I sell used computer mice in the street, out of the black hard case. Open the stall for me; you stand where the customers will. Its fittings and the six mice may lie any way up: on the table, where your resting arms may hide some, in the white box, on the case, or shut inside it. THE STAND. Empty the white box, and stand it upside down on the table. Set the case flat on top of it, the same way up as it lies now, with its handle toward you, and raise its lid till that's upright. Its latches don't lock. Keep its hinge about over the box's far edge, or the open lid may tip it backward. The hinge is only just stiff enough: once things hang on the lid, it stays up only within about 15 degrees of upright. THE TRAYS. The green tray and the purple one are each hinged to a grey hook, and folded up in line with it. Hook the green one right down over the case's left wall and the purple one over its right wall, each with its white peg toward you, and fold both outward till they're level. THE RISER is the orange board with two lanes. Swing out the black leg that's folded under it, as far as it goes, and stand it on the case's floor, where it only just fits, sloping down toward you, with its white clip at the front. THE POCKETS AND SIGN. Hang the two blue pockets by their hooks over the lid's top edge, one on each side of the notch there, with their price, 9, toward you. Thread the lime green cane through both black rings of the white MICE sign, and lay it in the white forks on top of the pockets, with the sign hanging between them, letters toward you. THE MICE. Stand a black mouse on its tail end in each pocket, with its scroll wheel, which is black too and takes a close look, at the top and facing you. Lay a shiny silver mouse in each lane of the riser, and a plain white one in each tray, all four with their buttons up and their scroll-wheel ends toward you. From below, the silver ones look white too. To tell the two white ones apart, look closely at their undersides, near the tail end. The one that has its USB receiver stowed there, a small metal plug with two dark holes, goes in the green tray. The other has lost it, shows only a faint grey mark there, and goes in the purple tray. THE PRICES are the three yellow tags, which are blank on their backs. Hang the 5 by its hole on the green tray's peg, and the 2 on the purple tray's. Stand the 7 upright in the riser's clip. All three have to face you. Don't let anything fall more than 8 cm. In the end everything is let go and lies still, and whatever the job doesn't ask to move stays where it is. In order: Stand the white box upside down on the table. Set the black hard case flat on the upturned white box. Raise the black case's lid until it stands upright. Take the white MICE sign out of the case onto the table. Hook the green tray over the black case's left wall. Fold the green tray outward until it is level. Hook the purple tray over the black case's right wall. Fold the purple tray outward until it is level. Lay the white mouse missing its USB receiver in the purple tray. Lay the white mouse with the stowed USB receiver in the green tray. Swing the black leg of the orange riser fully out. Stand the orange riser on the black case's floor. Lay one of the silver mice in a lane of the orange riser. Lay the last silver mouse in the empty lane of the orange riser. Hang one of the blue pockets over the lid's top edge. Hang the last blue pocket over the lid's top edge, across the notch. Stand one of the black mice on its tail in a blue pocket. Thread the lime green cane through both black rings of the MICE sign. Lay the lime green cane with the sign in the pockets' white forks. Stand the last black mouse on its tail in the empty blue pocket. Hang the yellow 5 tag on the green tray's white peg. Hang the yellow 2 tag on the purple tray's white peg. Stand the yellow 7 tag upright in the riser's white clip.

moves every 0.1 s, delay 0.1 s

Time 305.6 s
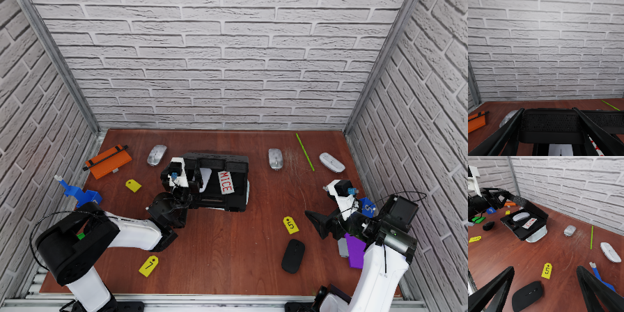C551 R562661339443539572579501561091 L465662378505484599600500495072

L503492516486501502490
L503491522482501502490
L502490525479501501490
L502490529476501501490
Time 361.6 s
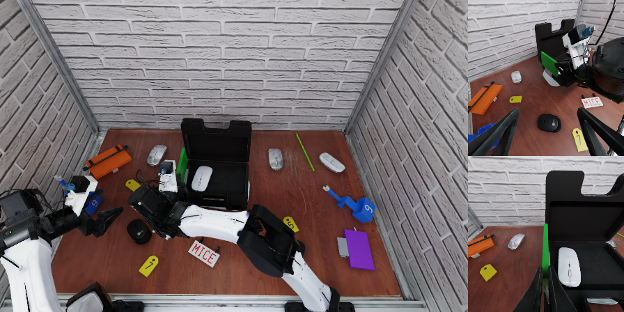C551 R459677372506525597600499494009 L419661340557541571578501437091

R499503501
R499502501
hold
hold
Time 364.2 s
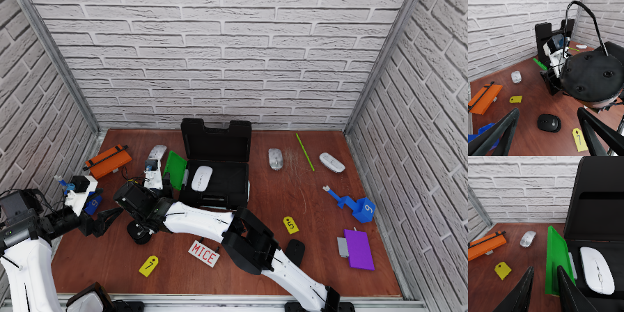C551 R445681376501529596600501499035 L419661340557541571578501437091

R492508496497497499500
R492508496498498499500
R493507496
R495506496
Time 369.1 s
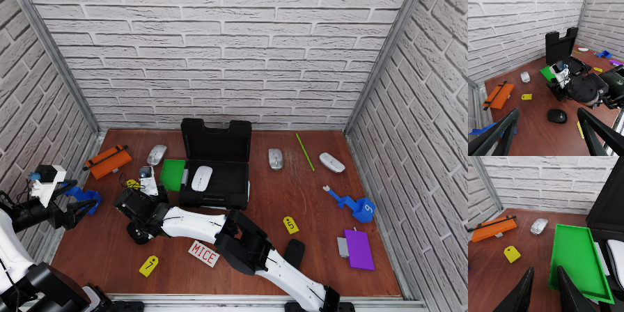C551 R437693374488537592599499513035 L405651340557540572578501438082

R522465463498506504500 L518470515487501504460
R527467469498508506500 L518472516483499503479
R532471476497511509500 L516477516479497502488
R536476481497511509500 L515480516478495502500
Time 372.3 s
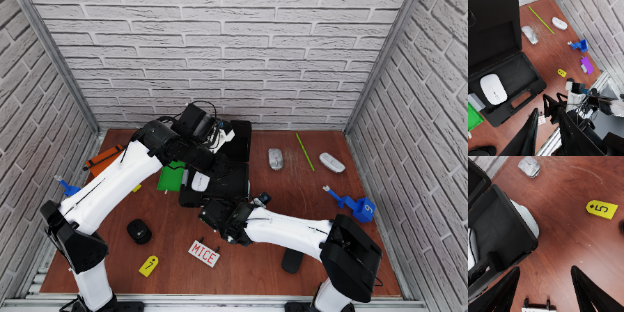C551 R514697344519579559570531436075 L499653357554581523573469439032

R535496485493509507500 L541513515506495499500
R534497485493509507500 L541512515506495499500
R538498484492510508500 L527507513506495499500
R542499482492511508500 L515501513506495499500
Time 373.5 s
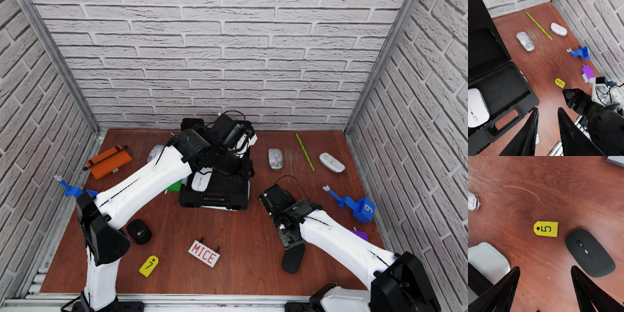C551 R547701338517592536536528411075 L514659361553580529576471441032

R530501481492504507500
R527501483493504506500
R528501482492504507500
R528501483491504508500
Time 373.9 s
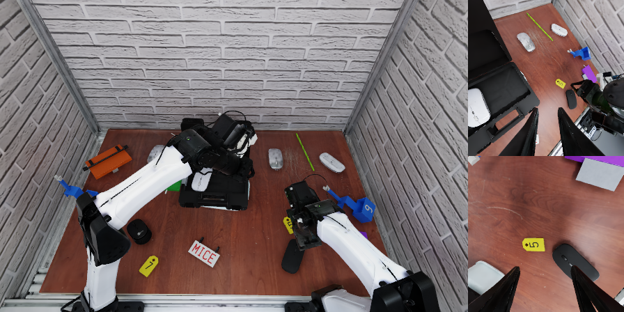C551 R558702336514595529524525406075 L514658361553579530576472441032

R524501484493503507500 L500502499
R525501483492503507500 L500503499
R525502482492503508500 L500503499
R522500485493503507500 L499503499
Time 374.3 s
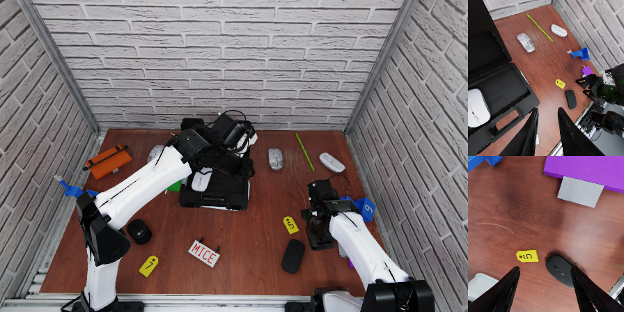C551 R569703334510597521513520403075 L514658361553579530576472441032

R523501485492503508500 L499502499
R524500487492502509500
R520497490494502508500
R520495494495502507500
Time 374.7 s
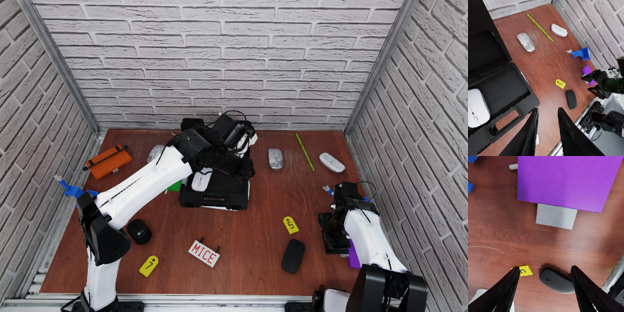C551 R580706330504599512501512401075 L514658361553579530576472441032

R518494495496501507500
R521494495495503507500
R513493495497501505500
R507492497498500505500
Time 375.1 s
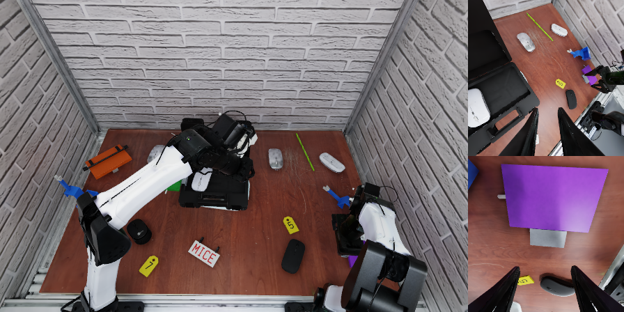C551 R588707329499600507494507400075 L514658361553580530576472441032

R506492497498500505500
R508492497497502505500
R507492498497501504500
R504492498497500503500
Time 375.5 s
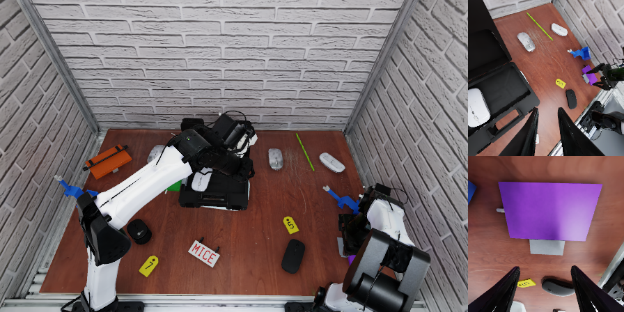C551 R592708329495600505491504401075 L514658361553580530576472441032

R503492497498500503500
R503492497498501503500
R504492497498501503500
R502491498498501503500
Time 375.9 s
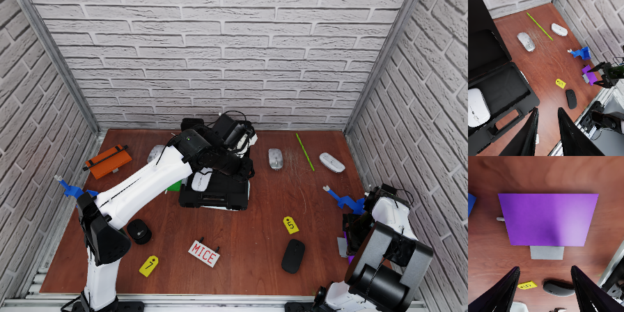C551 R595708329494600503488502401075 L514658361553580530576472441032

R499491498498500503500
R496491497
R494491497
R494491497
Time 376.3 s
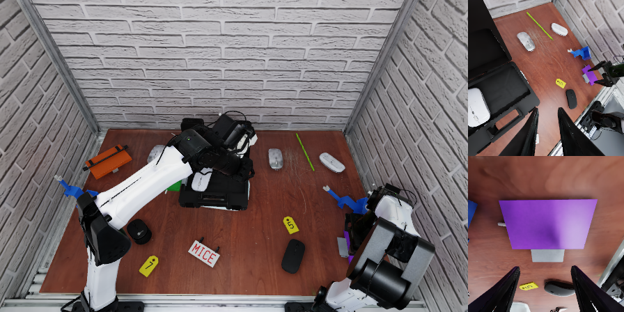C551 R597708329493600502487501401075 L514659361552580530576472441032

R495491497
R496492498
R496494498
R497496499
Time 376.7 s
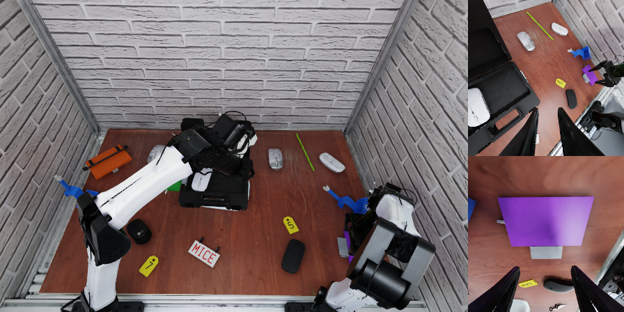C551 R596707328491600501487500401075 L514659361552580530576472441032

R498497500
R500497501
R501497501
R501498501
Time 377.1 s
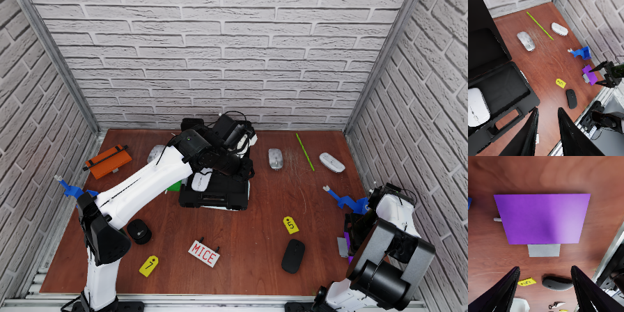C551 R595706328490600500487499401075 L514659361552580530576472441032

hold
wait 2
R501511502
R501519502501499499500
R501521502
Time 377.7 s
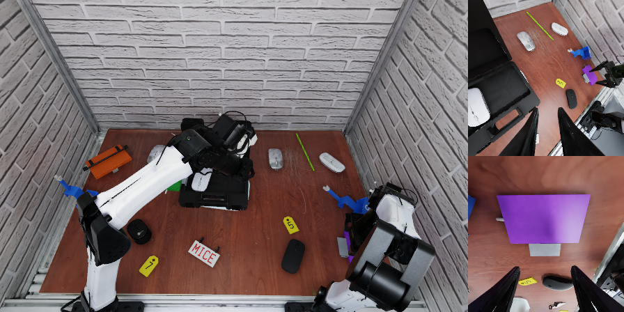C551 R596706328491600501487500401075 L514659361552580530576472441032

R498526499
R498525500
R498526500
R498522500
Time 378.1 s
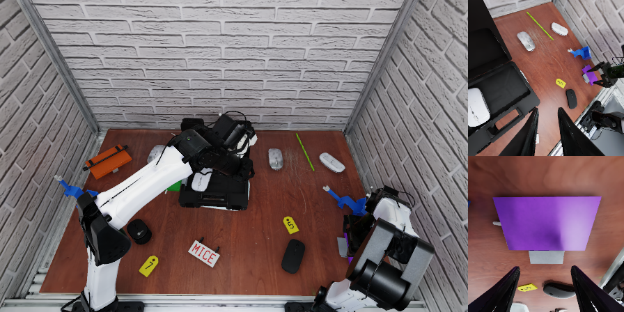C551 R596711328492600503488502401075 L514659361552580530576472441032

R498519500
R497519499
R496520498
R496521497
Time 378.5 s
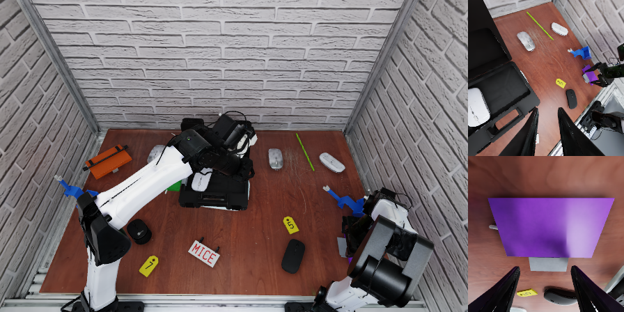C551 R596714329493600503488503401075 L514659361552580530576472441032

R496520497
R496517498
R496514497
R496512497
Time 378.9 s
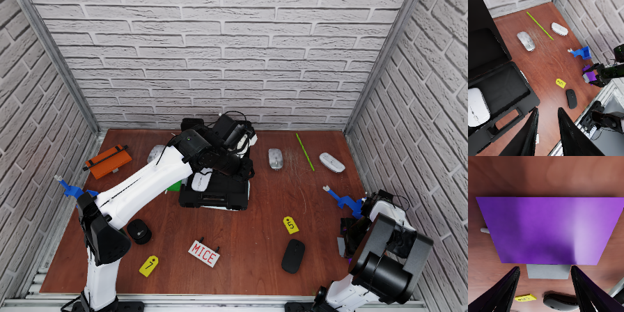C551 R596716329493600503489503401075 L514659361552580530576472441032

R496512496
R496512495497501502500
R495512495497501502500
R496509496498501502500
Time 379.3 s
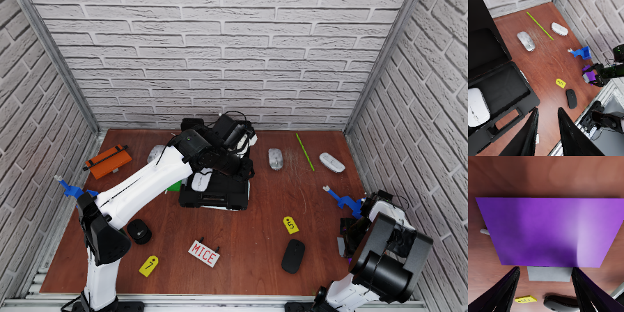C551 R596718329493600503489502401075 L514659361552580530576472441032

R498505498
hold
hold
hold
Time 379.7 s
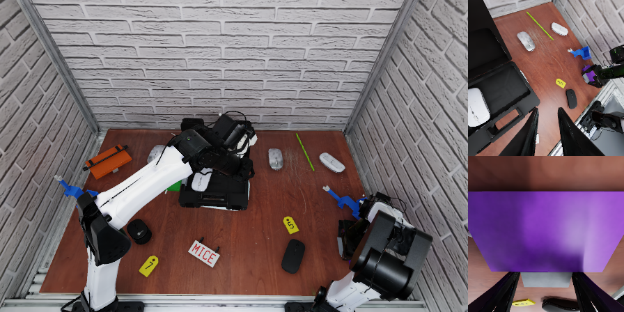C551 R595719328492600502488501401075 L514659361552580530576472441032

hold
hold
R500500499499500500475
R500500499499500500475
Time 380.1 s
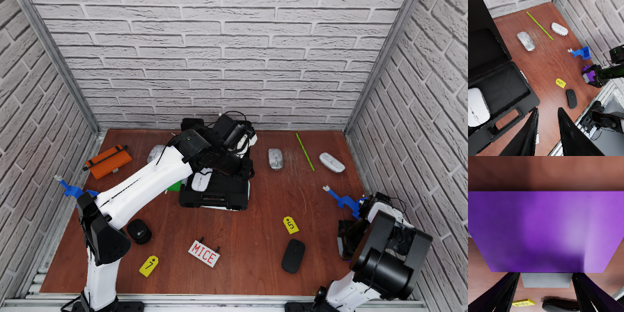C551 R595719328492600502488501401070 L514659361552580530576472441032

R500499499499500500486
R500499499499500500492
R500499499499500500492
R500499499499500500492
R500492499
R500485499
R500470499
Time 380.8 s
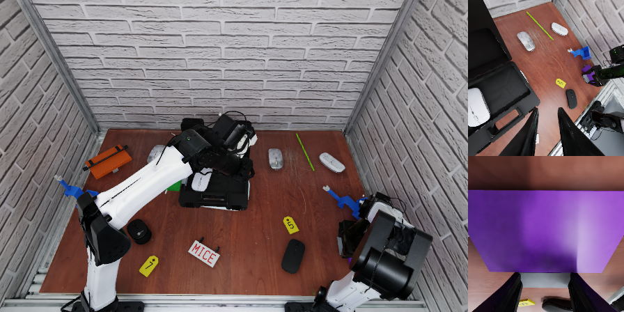C551 R595719328491600501488500401060 L514659361552580530576472441032

R501457502
R502462503502500498490
R501473500502500498490
R499487496
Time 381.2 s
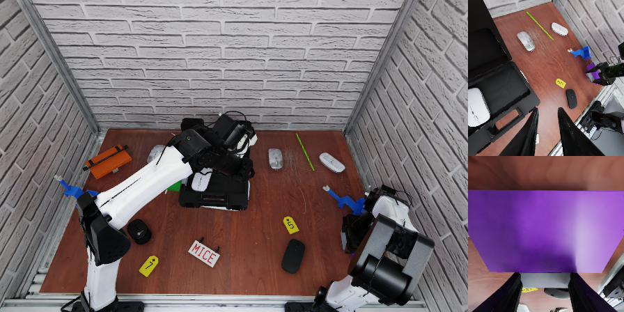C551 R595711329491600502488500401060 L514659361552580530576472441032

R499492497
R501493500
R502493501502499498490
R503493502502499498490
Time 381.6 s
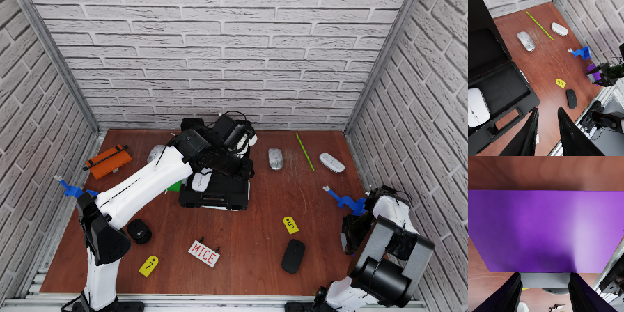C551 R594710328490599500488498401060 L514659361552580530576472441032

R503494502502499498490
R502496502
R502498502
hold
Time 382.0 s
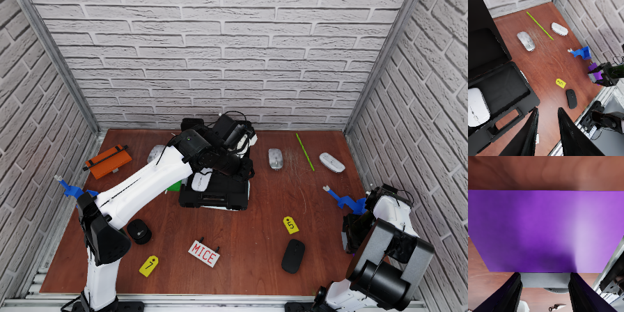C551 R594708328491600501488500401060 L514659361552580530576472441032

hold
hold
hold
hold
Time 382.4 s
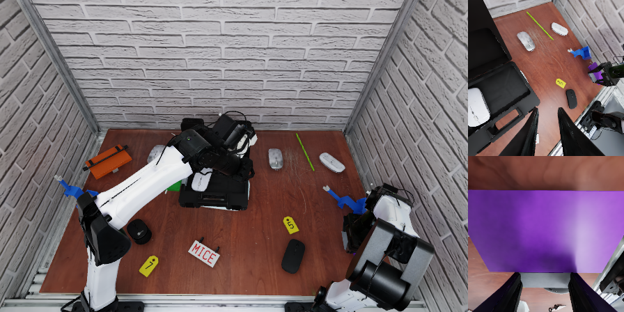C551 R595708328491600501488500401060 L514659361552580530576472441032

R492499504505495499490
R485497508510489498490
R478497511515485497490
R473498512517483498490
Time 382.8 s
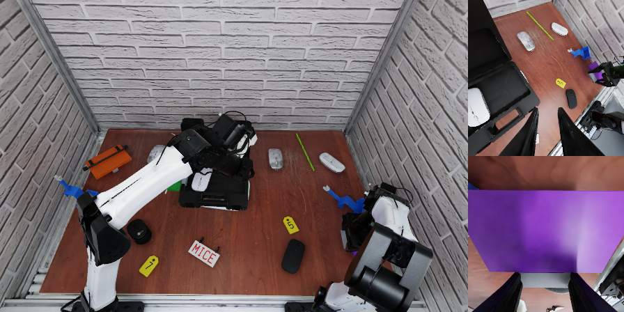C551 R593706329494600506494506400060 L514659361552580530576472441032

R473500514517482499490
R474500517518481499490
R474500518518481499490
R474499519519481499490
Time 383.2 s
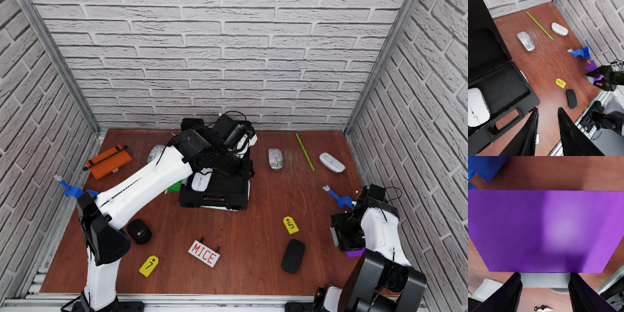C551 R585705332495598520513520403060 L514659361552580530576472441032

R473498519519481499490
R474497520520481499490
R473497521520481499490
R473496521520481499490
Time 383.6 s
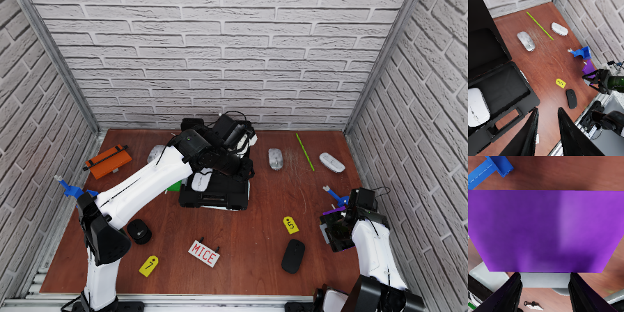C551 R578704335492594534531535412060 L514659361552580530576472441032

R473495521520480499490
R473494521521480499490
R473494522521480498490
R472493522521480498490
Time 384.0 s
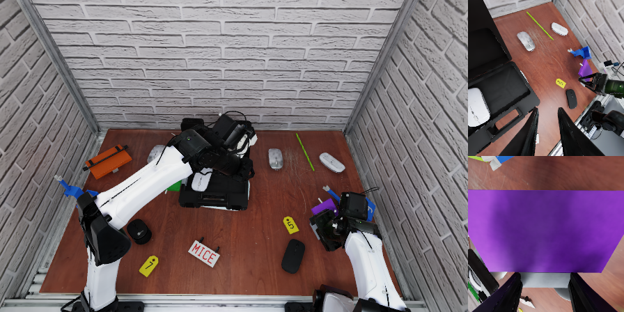C551 R570703338487588546548547426060 L514659361552580530576472441032

R472492523522480499490
R472491523522480499490
R472490523523480499490
R471489523523479499490
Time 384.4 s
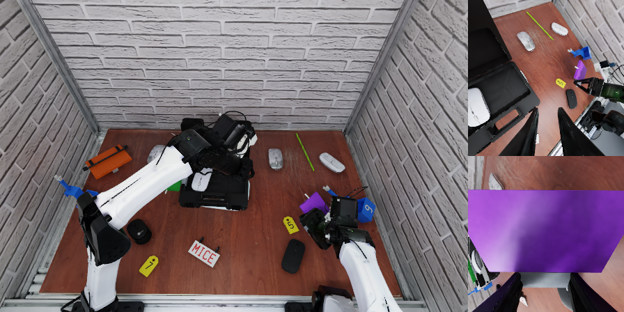C551 R562702341479580556561555444060 L514659361552580530576472441032

R471487523524479499490
R470486523524479498490
R469485522525478498490
R469484522525478499490
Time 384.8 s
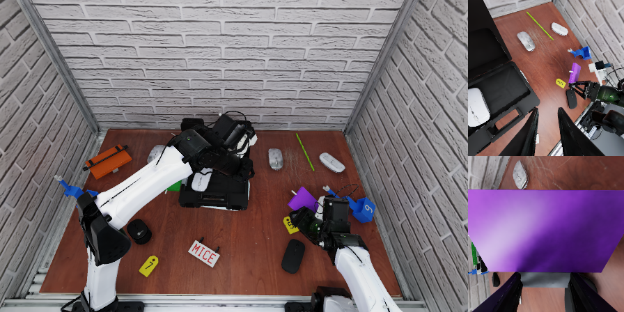C551 R555701345470571563571561466060 L514659361552580530576472441032

R469483521525478499490
R468484521525478499490
R467484519525478499490
R468484519525478499490
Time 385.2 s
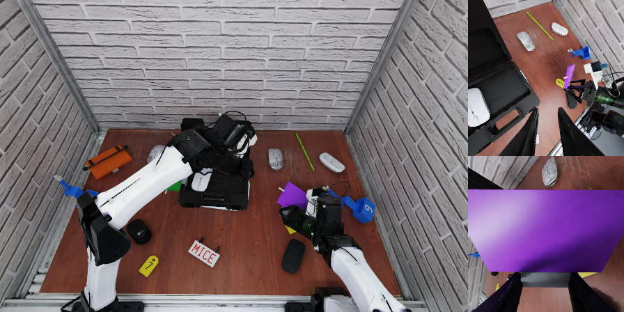C551 R547700350459561568577563490060 L514659361552580530576472441032

R468482518526478499490
R468481518526477499490
R467480516527477499490
R466480515527477499490
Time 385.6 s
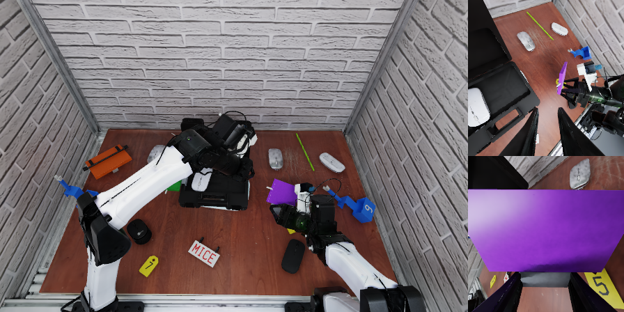C551 R540699354447551568578560515060 L514659361552580530576472441032

R467479512526477500490
R471480510524479500490
R475479509522482501490
R480480507518486501490
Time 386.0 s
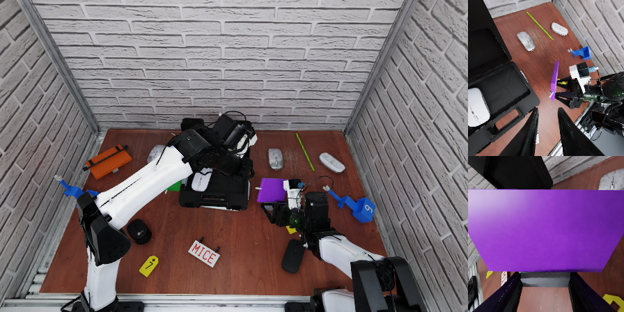C551 R533698358437543564575555537060 L514659361552580530576472441032

R482479506517488502490
R483479507516488502490
R483480507516488502490
R482481507515488502490
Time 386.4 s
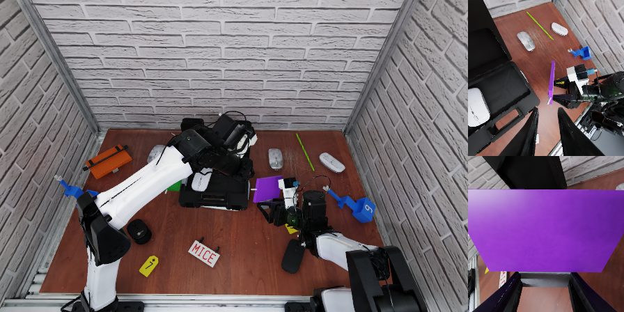C551 R529697359432538562572551548060 L514659361552580530576472441032

R482481506515488502490
R483482505514489502490
R487483504512491502490
R490485502510493502490
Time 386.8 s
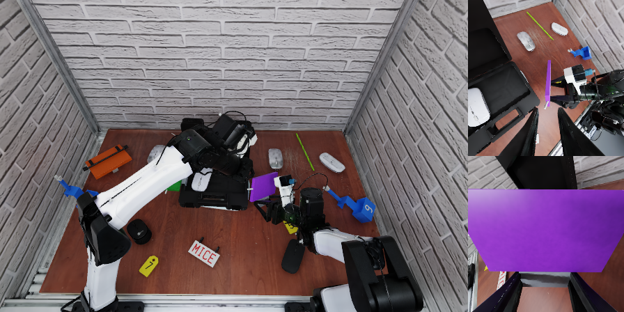C551 R526696360428535560569547555060 L514659361552580530576472441032

R491486502509494502490
R492487501508495502490
R492488501508495503490
R494489501507496502490
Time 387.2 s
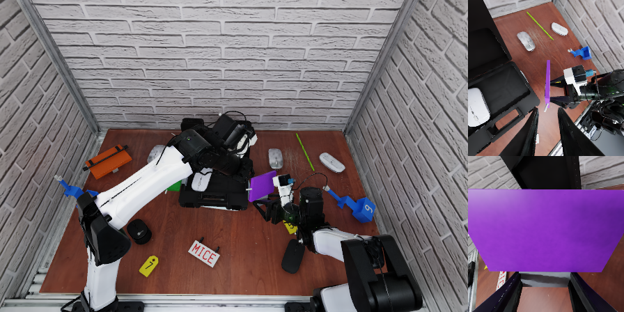C551 R525695360426533559567545559060 L514659361552580530576472441032

R496491502506497502490
R498493501504499501490
R499496501
hold
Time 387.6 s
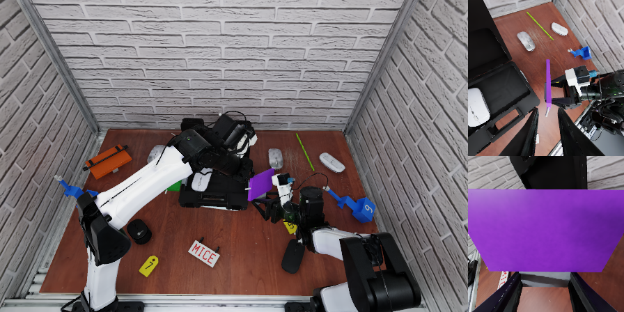C551 R524692361424528558564543563060 L514659361552580530576472441032

hold
hold
R501502500
R501502500
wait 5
L507508503
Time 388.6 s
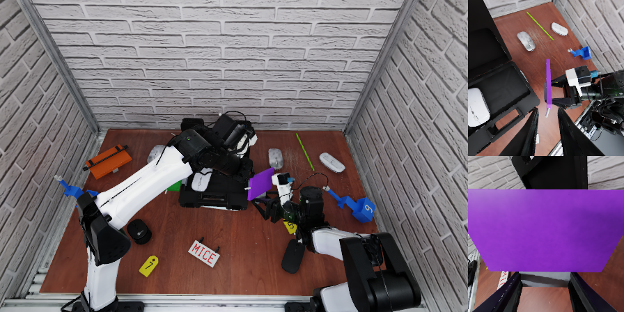C551 R524692361424528559564543564060 L514659361552580530576472441032

L512514505501500500500
L512515506
L515521507
L515523508
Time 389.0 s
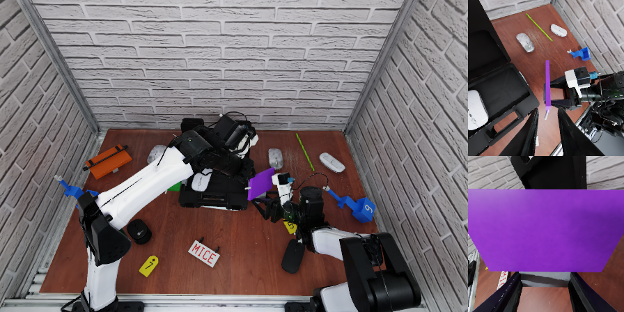C551 R524692361424528559565543563060 L515659362554579530575472441032

L516526509
L513526507
L512525506
L511523505
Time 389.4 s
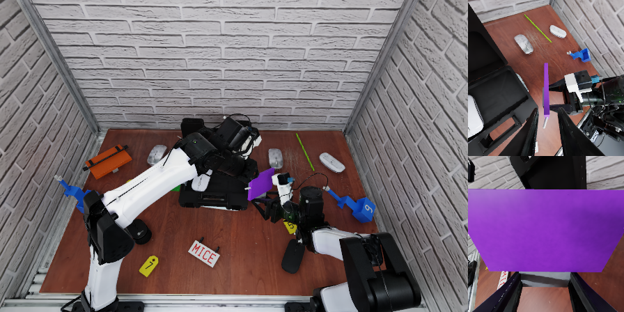C551 R524692361424528559565543563060 L517662363554578531575471440032

L511523506
L511524506
L511526507
L510524506
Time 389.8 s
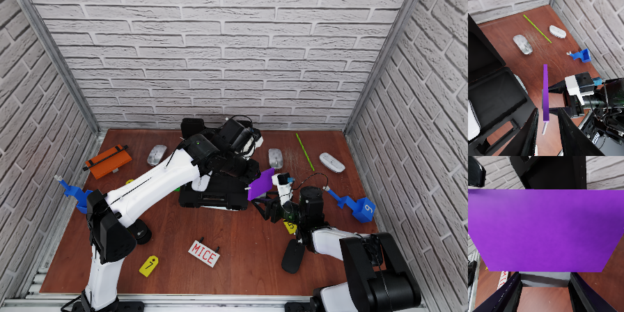C551 R524692361424528559565543563060 L519663364555578531575471440032

L508522505
L507519503
L506517503
L506517503
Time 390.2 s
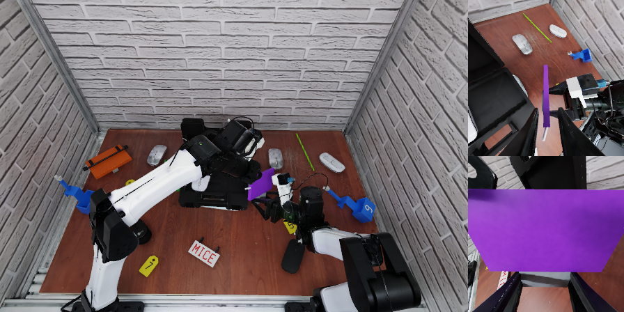C551 R524692361424528559565543563060 L520665364555578531575471440032

L505517503
L504516502
L503510502
L501503501
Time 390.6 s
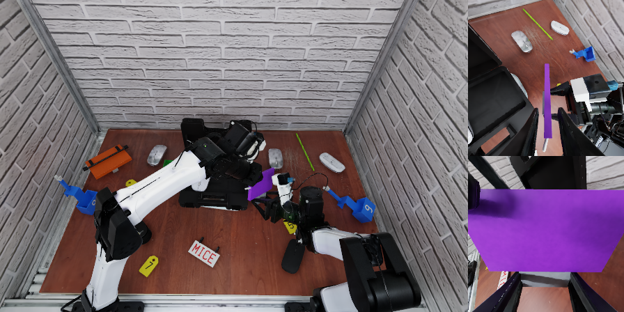C551 R524692361424528559565543563060 L521669365553580530575472441032

hold
L500498500
hold
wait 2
L500499500500500499468
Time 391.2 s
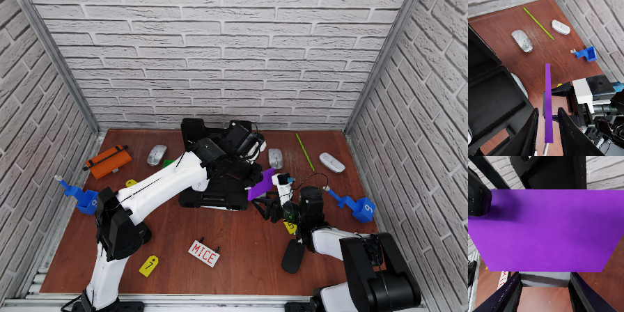C551 R524692361424528559565543563060 L521670365553580530576472441032

L500498500500500499468
L500499500500500499487
L500499500500500499491
L500499500500500500491
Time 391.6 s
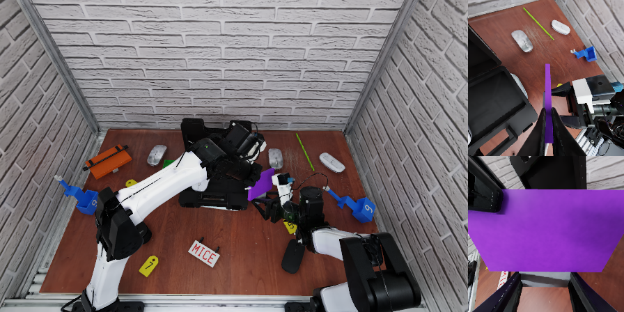C551 R524692361424528559565543563060 L521670365553580530576472441009

L499498500501499500491
L499497500
L499497500
R500498501 L499497500
R500498501 L499497500
R500498501 L499497500
R500498501 L499497501
R500498501 L499497501
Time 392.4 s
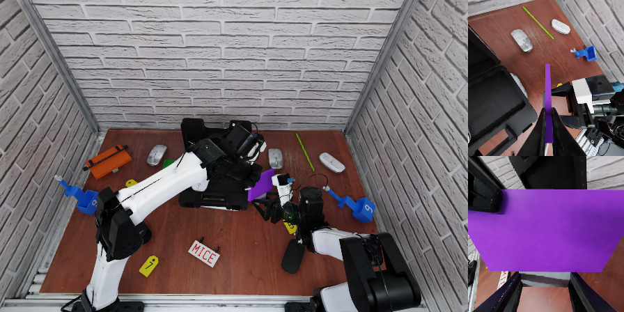C551 R524693361424529558565544563060 L521670365553580530576472441009

R500498501 L499497501
R500498501 L499497501
R500498501 L499497501
L499498501
L499498501
hold
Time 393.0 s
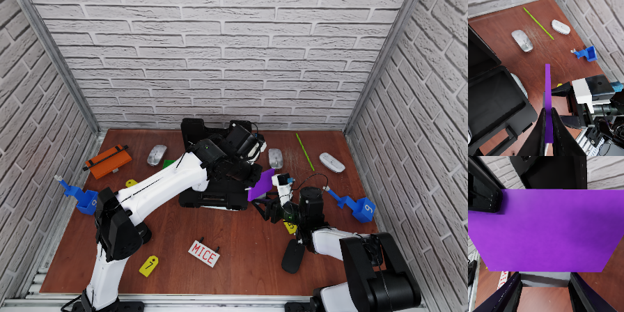C551 R524692361424528558565543563060 L521670365552580530576473441009

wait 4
R500499500500500500517
R500499500500500500517
R500499500500500500513
L502499498499503499491
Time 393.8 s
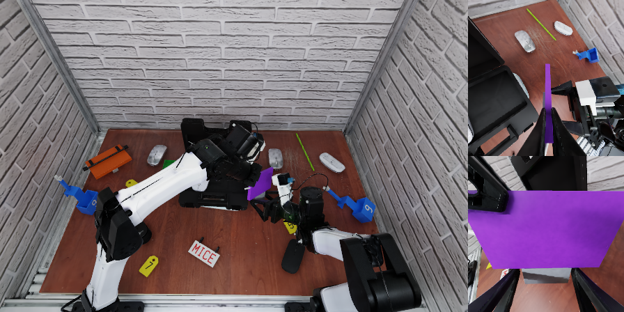C551 R524692361424528559564543563075 L521670366551580532578473443009

L503499497499503499491
L503499497499504499491
R507499495 L503499497499503499491
R514496490 L502499498500503499491
